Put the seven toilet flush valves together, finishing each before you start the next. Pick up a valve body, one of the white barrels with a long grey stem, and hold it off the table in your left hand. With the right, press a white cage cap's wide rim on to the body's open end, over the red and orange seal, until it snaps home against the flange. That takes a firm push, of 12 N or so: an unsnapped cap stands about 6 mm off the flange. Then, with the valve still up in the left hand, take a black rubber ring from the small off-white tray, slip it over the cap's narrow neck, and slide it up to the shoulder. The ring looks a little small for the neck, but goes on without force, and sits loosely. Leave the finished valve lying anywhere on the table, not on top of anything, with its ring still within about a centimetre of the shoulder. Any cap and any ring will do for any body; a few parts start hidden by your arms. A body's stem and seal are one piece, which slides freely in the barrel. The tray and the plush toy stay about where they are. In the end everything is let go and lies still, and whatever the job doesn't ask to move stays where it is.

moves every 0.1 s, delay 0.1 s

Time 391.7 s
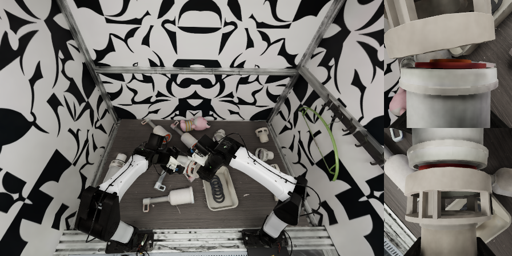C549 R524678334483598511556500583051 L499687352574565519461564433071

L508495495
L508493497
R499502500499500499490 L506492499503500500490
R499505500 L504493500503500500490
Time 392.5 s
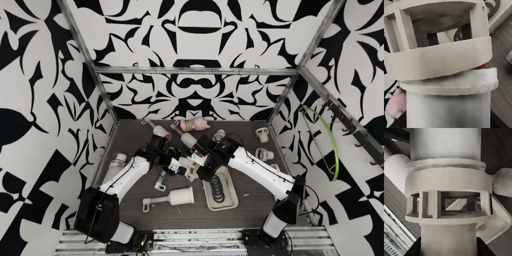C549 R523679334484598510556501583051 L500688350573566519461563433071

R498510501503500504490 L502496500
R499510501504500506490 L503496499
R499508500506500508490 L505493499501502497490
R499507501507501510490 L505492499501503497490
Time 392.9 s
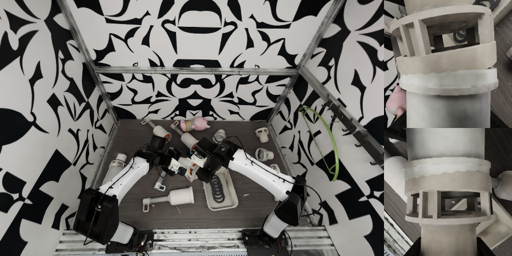C549 R522682334481597512556501583051 L500688350571567521461563433071

R497507501508501511490 L504492499501502497490
R496507502508501512490 L504492500501502497490
R494503503505501515490 L505492498501503497490
R492499505503502518490 L507492496500503496490
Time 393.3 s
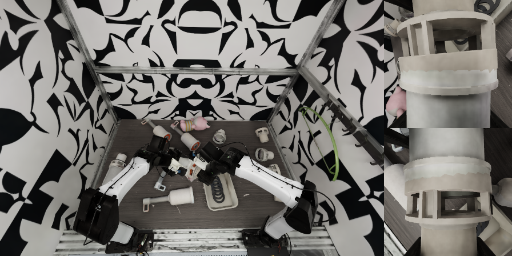C549 R522684334471594519556500583051 L500688350572567520460563433071

R490494506497502520490 L508492494500504496490
R487489509493502521490 L510491492499505495490
R487489508495501516490 L510492492499505496490
R488491507498501512490 L508495492498504497490
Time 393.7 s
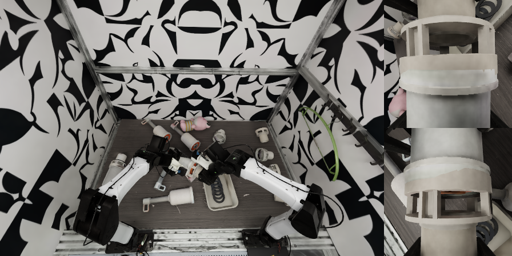C549 R522684334460590515557512581051 L501687350573565521461564434071

R488492506502500509490 L508496491498504497490
R489492507503500508490 L507497491498504497490
R489493507503500508490 L507497491498504497490
R489493508503500508490 L507497491498504497490
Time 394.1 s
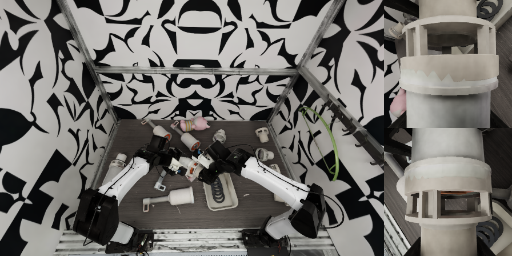C549 R522684334458590513558516580051 L501687350573565521461565434071

R489493508504500507490 L507497492498504497490
R490493507504499507490 L507497492498504497490
R488491510504499508490 L509497489497505497490
R484487514505499511490 L512495485497507496490
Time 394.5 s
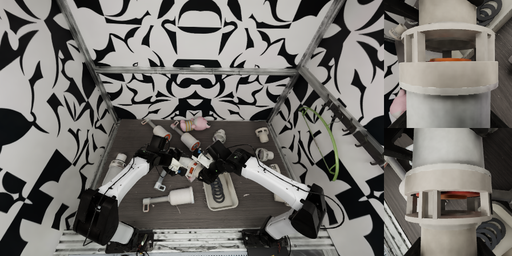C549 R521684334455589512557518580051 L501687350574565520461565434071

R480484517507499512490 L516494482496509494490
R476480520510499513490 L518493478495510493490
R473476524512499514490 L521491474494512492490
R469473527514499516490 L524490470493514491490
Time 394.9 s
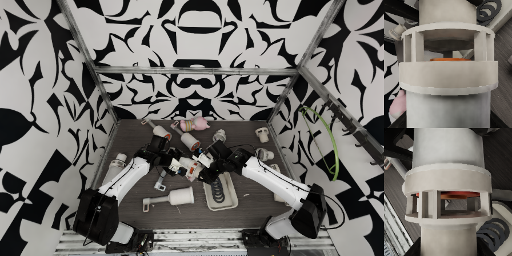C549 R521684334453588510557521579051 L501687349574565520461564434071

R465469530516499517490 L527488465493516490490
R462465533518499519490 L530487461492517488490
R462465533518499519490 L530487462492517488490
R463465534518499519490 L530487462492517489490
R462466533518499519490 L529487462492517489490
R462466533518499519490 L529487462492517489490
R469473527515499515490 L523490471494513491490
R476478523512499512490 L518492478495510493490
R480483519510499510490 L514494483496508494490
R481484518510499509490 L514495484496508495490
R484487515508500507490 L511496488497506496490
R487489512507500506490 L508496491498505497490
R489491511506500505490 L506497493498504497490
R491493509505500504490 L505498495499503498490
R493494507504500503490 L503498497499502499490
R495496506504500502490 L501499499499501499490
R497498504503500501490 L500499501500500500490
R498498503 L499500502
R498498503 L499500502
R498498503
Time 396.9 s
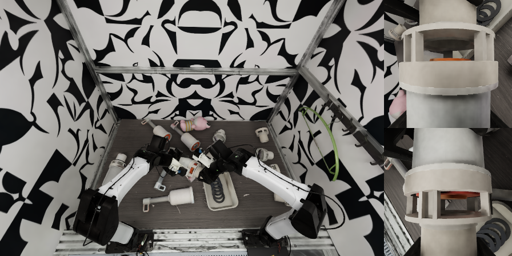C549 R521684334453588510557522579051 L501687349574565519461564434071

R498498503
R498498503
R498498503
R498498503
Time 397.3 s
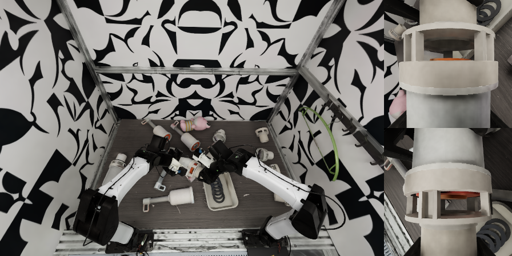C549 R521684334452587510557522579051 L501686349574565519461564434071

R499499503
R500499503
R500499502
L500502499
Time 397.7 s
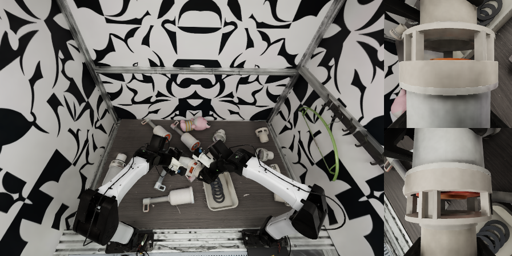C549 R521683334452587511557522579051 L501686350574565520461565435071

L500502499
L500502499
L501502499
R500500501500500500530 L501502499
R500500501500500500530 L500502499
R502501499499500499520 L499503501
R507506492495500496500 L491507508501495505490
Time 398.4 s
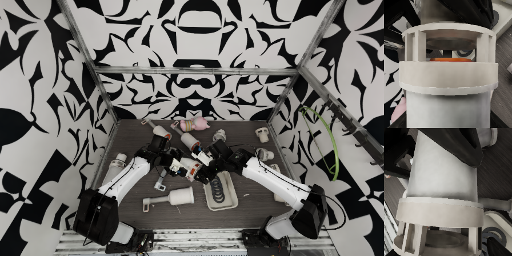C549 R519682337449585515556520580080 L504684347577561515461566436071

R507506492495500496500 L491507509501495505490
R507506492495500496500 L492507508501495505490
R518497487496500496500 L483507514500495503490
R528489481496500496500 L473506521499495500490
R529486482497500497500 L473505521499496500490
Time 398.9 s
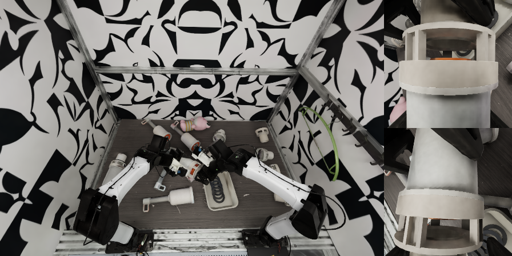C549 R520682335451586513557520580080 L502685349577562516461565434071

R536486479496504495500 L476495520496498494490
R541493476494508492500 L481485516492501488490
R534501479494508492500 L487485510493502488490
R534516480492512489500 L486482509492501486490
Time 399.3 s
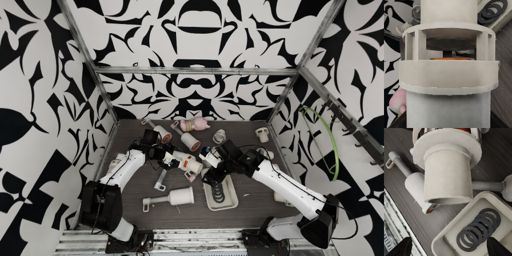C549 R528676331453587515560519577080 L494684357579558517468563429071

R534532480491515487500 L488479505489502484490
R529533483491513488500 L492481503490502486490
R526535485492515488500 L493488501493501491490
R522535487493516488500 L498496493495502495490
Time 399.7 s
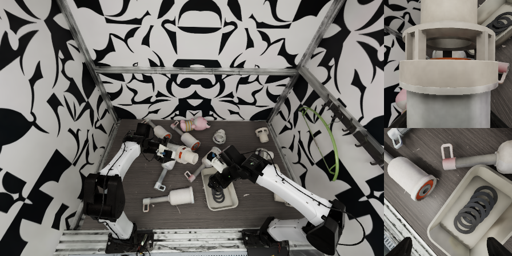C549 R537683328464592515571517568080 L490678362586549514477562425071

R518529488494514490500 L501499492497502497490
R516532490495515490500 L501500495498501498490
R515535493495516490500 L500501497
R513533493495514491500 L500501497
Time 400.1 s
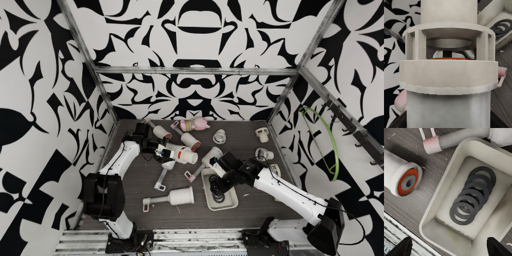C549 R541692325475596513581513557080 L490677361588547512478561424071

R512534494495514490500 L500501497
R509533495495513490500 L499502498
R509534494495513490500 L499502498
R509528494496510492500 L499502498
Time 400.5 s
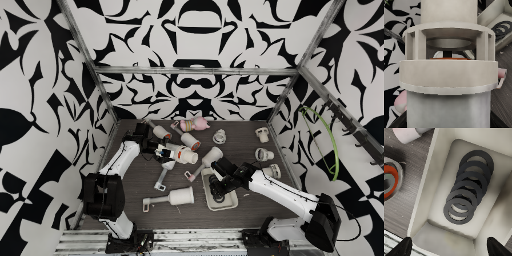C549 R544701323484598512588509546080 L490677360588546511478561424071

R509523495497509493500 L499502499
R507520496497508494500 L499502499
R507520495497507493500 L499502499
R507520494496506493500 L499502499
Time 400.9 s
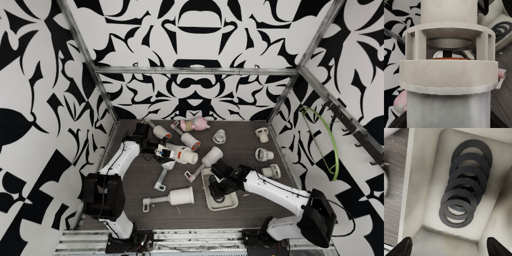C549 R545707323489599511592506538080 L490677360588546511478560423071

R508518493496505493500
R508517494497504494500
R509517493497504494500
R509517493497504494500
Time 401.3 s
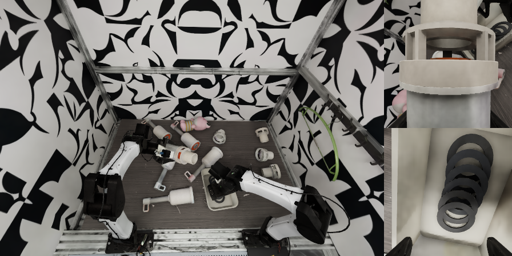C549 R545710324492599510594504534080 L490678360588546511478560423071

R508514493497503494500
R508511493497502495500
R508509493497501495500
R508508493497500495500
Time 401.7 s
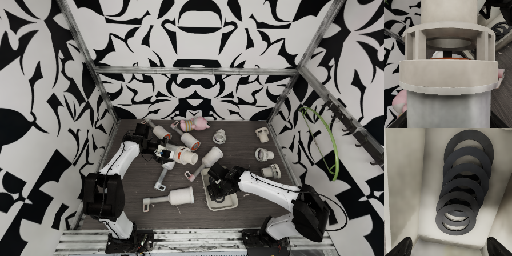C549 R545712324494599510595503531080 L490678360588546511478560423071

R509508492497500495500
R509508493497500495500
R508507493497500496500
R507505494498500496500
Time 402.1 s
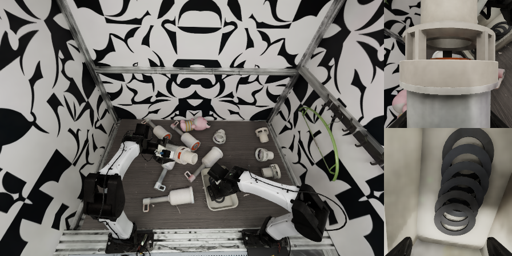C549 R545713323495599509595502531080 L490678360588546511478560423071

R505503495498500497500
R503501497
R502500499
hold
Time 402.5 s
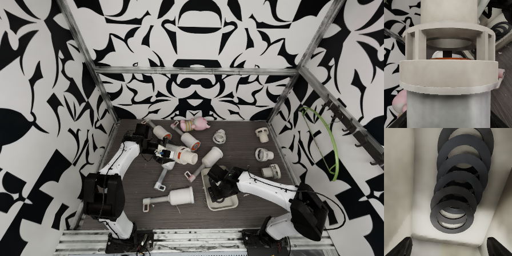C549 R547714322498600508595499531080 L490678360588546511478560423071

hold
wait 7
R500507501
R500514501
R501519501
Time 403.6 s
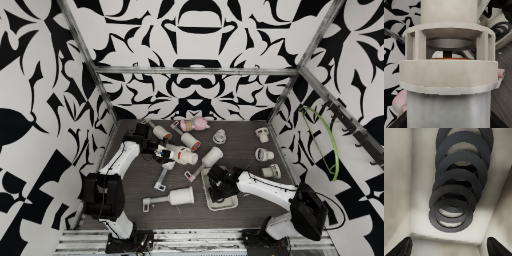C549 R547715322499600507595499531080 L490678360588546511478560423071

R501520500500499501500
R500517501
R499513503
R499510503
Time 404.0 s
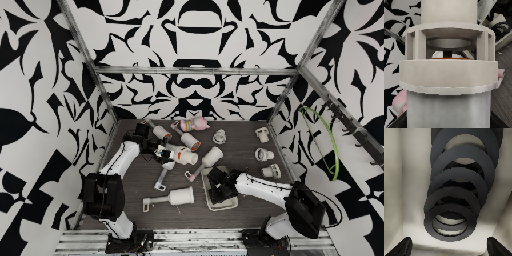C549 R548720321499600507595499531080 L490678360588546511478560423071

R500510502
R500511501
R501513501
R501511501
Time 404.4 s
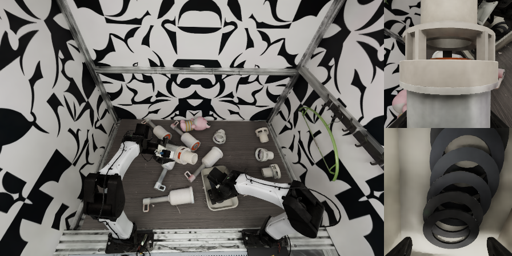C549 R547722321498600507595499531080 L490678360588546511478560423071

R500508501
R500505501
R500504500
R501504500
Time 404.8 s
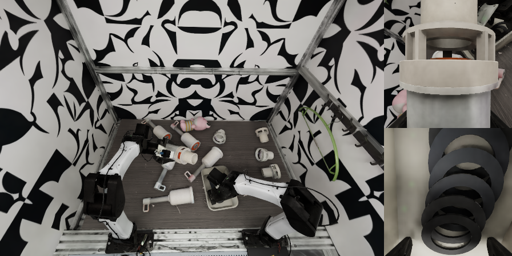C549 R547723322498600508595499531080 L490678360588546511478560423071

R502505499
R501504499
R501503499
R499501500
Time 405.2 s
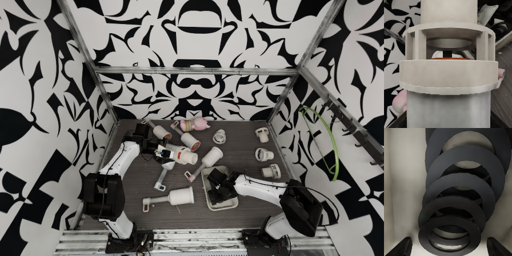C549 R548724321498600508595499532080 L490678360588546511478560423071

hold
hold
hold
hold
R500500499500499500477
